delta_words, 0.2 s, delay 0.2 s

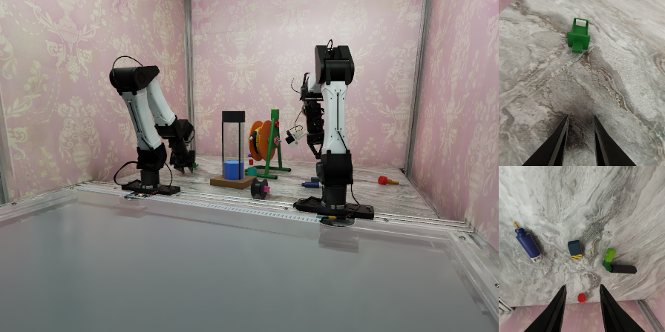R 265 165 1101, 18 98 5, 21 -9 97, 44. L -268 255 1236, 8 76 64, 99 -10 0, 33. Camera 273, 0 19 98, 100 0 0

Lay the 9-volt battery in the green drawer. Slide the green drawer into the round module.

R right 14 down 51 near 35 tipnear 11 ccw 8 tipleft 1 close 1 L left 19 up 29 away 51 tipaway 23 cw 2 tipleft 6 open 1
